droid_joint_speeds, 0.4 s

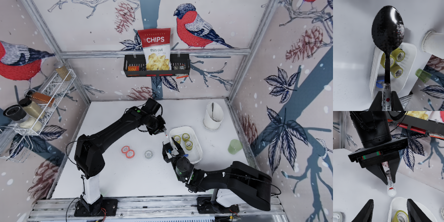R joints 61 78 17 60 44 -16, 261 -63 186, 94 33 -2, 32 -90 29, 45. L joints -38 113 103 -52 17 -69, 349 -38 169, 17 -50 -85, 38 -76 53, 11. Camera -115 -51 886, 64 -1 -77, -2 -100 -1

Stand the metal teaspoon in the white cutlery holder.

[-0.17, 0.20, 0.23, -0.12, -0.12, 0.02, 0.48, 0.00, 0.00, 0.00, 0.00, 0.00, 0.00, 1.00]
